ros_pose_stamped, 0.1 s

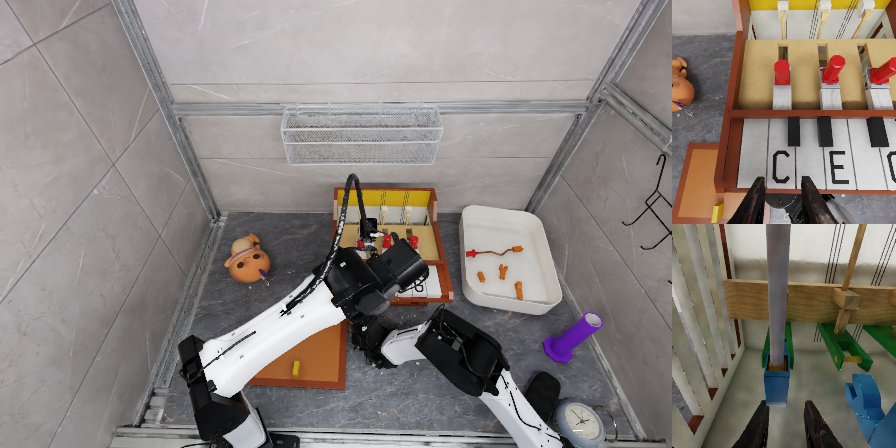R 426 79 63, 100 3 -8, 4 -100 5, 27. L 283 78 308, 70 5 -72, 4 -100 -2, 27. Camera -102 92 877, 67 7 -73, 8 -100 -2
right_pose: {position: {x: 0.4259, y: 0.0789, z: 0.0630}, orientation: {x: 0.736, y: 0.029, z: 0.677, w: 0.004}}
right_gripper: {position: 0.0268}
left_pose: {position: {x: 0.2833, y: 0.0778, z: 0.3081}, orientation: {x: -0.926, y: -0.017, z: -0.376, w: 0.018}}
left_gripper: {position: 0.0271}

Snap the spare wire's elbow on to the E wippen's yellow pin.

right_pose: {position: {x: 0.3879, y: 0.0787, z: 0.0768}, orientation: {x: 0.753, y: 0.019, z: 0.658, w: -0.009}}
right_gripper: {position: 0.0278}
left_pose: {position: {x: 0.2834, y: 0.0781, z: 0.3081}, orientation: {x: -0.926, y: -0.017, z: -0.376, w: 0.018}}
left_gripper: {position: 0.0269}
